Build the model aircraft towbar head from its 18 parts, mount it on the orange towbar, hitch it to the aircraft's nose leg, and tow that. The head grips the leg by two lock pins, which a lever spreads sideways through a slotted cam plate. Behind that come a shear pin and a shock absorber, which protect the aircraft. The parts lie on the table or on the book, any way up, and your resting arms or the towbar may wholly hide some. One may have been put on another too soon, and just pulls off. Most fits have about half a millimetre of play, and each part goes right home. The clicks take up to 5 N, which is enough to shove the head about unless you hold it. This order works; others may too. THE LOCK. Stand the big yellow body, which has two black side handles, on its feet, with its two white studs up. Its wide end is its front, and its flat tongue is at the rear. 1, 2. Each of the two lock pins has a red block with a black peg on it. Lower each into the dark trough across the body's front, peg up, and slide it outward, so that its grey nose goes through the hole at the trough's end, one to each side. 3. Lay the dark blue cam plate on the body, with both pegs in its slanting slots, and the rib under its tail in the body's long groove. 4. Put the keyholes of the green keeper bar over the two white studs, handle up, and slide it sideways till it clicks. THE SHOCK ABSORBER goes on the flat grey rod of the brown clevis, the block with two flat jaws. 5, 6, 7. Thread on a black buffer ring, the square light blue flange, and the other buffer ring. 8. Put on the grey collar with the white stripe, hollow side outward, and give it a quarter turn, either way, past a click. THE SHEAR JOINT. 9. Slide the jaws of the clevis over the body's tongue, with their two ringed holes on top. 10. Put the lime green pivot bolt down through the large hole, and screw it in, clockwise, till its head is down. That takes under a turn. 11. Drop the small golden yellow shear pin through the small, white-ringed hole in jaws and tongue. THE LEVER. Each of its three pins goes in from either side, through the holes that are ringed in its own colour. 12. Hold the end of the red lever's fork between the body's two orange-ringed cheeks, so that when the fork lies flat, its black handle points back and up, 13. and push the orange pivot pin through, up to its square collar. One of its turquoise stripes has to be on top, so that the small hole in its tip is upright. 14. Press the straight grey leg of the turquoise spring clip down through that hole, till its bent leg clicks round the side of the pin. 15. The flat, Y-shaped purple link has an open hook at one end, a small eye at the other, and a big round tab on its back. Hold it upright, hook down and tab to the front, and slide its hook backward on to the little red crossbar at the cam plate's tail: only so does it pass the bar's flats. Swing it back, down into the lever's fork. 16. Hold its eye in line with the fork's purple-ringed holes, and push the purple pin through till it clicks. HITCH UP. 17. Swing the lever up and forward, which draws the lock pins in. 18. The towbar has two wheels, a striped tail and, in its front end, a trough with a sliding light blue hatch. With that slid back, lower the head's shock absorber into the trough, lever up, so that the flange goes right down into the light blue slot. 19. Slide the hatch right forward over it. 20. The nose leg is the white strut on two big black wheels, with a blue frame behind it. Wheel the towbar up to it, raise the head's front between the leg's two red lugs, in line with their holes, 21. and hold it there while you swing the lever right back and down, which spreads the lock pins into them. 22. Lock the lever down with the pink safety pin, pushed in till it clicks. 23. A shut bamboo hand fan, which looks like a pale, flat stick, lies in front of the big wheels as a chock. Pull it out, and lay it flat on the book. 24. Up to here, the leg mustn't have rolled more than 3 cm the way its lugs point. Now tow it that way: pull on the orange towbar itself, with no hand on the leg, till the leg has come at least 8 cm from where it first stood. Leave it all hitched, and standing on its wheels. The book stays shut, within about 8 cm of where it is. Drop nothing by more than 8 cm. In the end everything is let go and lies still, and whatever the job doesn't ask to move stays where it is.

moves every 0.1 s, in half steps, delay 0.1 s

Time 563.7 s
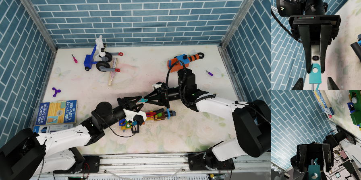C559 R506659334402515485520585451016 L504659333582512556520585451036

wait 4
R510502512 L480498487
R521508523500502498490 L459496474500500502500
R517518539505502491490 L473514478494498517500
R509528552512502486490 L501536492487496535500
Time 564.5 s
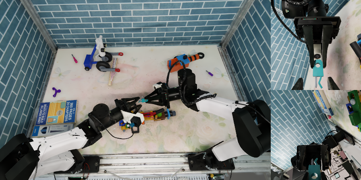C559 R507659336402516486521585452016 L500655330582510556522585453036

R501540551515498478490 L525566506483496552500
R502556545516498472490 L533570509484496558500
R505564535514494470490 L525574508485494563500
R506564527515492468490 L520568505489494561500
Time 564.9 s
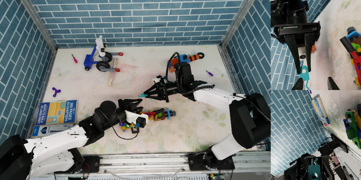C559 R506663344405528486531588464016 L506664330576535555500584446036

R512564518515488468490 L516564502493496564500
R515560510513486467490 L510564499495498564500
R518556503512482469490 L505558495497500564500
R521552497510478469490 L499554492499502563500
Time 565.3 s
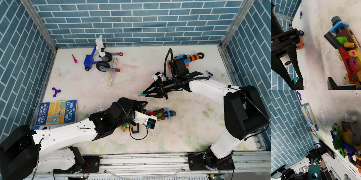C559 R506669347410541485544586474016 L509670330565554554480580444036

R523548491508476471490 L496548487499504563500
R526546486506472473490 L492546487501506563500
R529542480502470474490 L488540484503508563500
R532538474502470474490 L484538482503508565500
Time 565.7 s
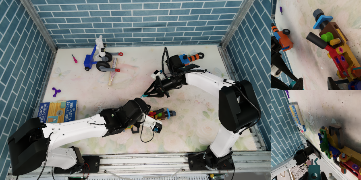C559 R509673348419554478557581490016 L511676328548570552455571446036

R533532468499468476490 L482532481505510565500
R535526465497466477490 L480528481505512563500
R533520466495466481490 L474524480507512564500
R533518464492466483490 L471520480507514564500
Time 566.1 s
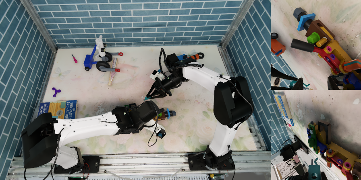C559 R512675346428562469565576504016 L511678325531579552434558452036

R531514464490470486490 L471514480509514566500
R527512465488474488490 L470510482509516566500
R522510471487484490490 L468506481511518564500
R515510478485490492490 L464504483511518564500
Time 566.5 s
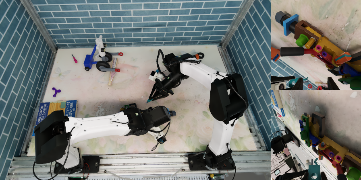C559 R514676343435565462567574512016 L511678322516582555418542461036

R510508483487496494490 L464500483511520566500
R508508487487498494490 L468496483511520566500
R506508489486500496490 L468496485511520566500
R506508489486500496490 L464496485511522566500
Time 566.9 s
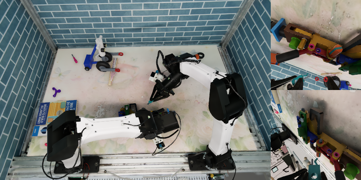C559 R515676342436566460567573513016 L511677319503581558408525470036

R505506493488500496490 L464498485511522568500
R503502496492502499490 L465498487508522570500
L469504488506522570500
L469508490504522569500
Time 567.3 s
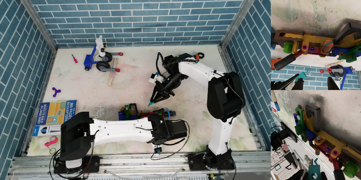C559 R516677341437565457568572510016 L511677317490578562402503480036

L467514491501520565500
L467516493498516556500
L468514498498512546500
L470512500498508540500
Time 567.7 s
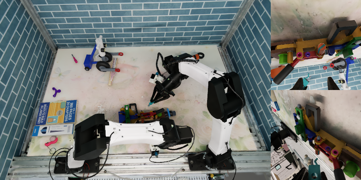C559 R516677341437565457568572510016 L509680316478575562402482487036

L474510500497506534500
L476512501498504532500
L474514500496504532500
L474514500496504530500
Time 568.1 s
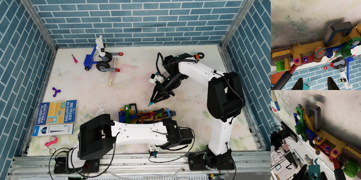C559 R515677341437565457568573509016 L509683316474574562404476488036

L474508500496504526500
L476504499497504524500
L476500499497502522500
L476500499497502522500
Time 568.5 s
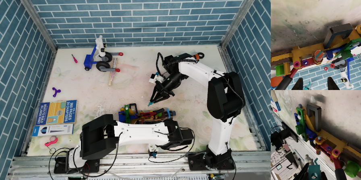C559 R515677341437564457568573509016 L509683316473574562404474489036

L476500499497502522500
L476502497497502522500
L478502499497502520500
L480498499498502516500
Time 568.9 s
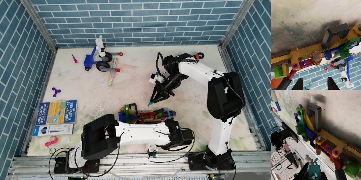C559 R515677341437564457568573509016 L507684316469573561406468490036

L486496500501502510500
L492496499
L498496500
hold
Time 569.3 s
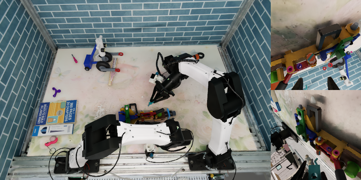C559 R515677341437564457568573509016 L506683316467572561407465491036

hold
hold
hold
L499518508499500490500
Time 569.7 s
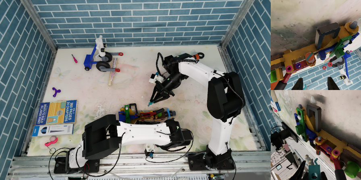C559 R515677341437564457568573509016 L506683316467571562407464491036

L498534516501500482500
L496542518501500478500
L503526519502498474500
L513512520502500474500
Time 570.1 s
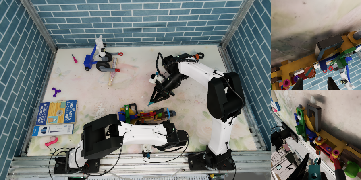C559 R515677341437564457568573509016 L503690317469572561406467491036

L514506516503500478500
L508508513502500484500
L504508513502500486500
L502506514502500488500
